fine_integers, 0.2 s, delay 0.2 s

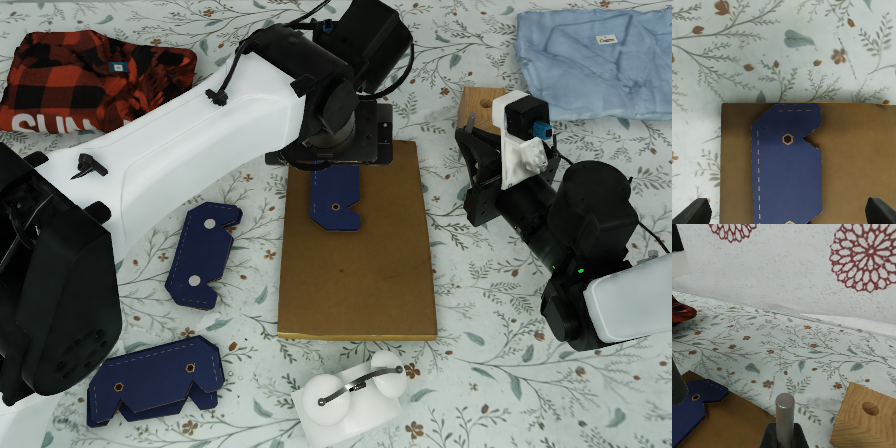R 427 -157 117, 88 47 -13, 47 -88 -1, 7. L 433 -4 94, 42 -6 -91, -3 -100 5, 88. Camera 3 -1 696, 48 -1 -88, 0 -100 1
42659,-15709,11662,-20791,-5136,-18290,653,43305,-380,9385,30153,-243,6656,8802

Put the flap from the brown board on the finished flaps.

42663,-15700,11679,-20793,-5111,-18303,0,42480,-1024,5063,30852,-67,5871,9028
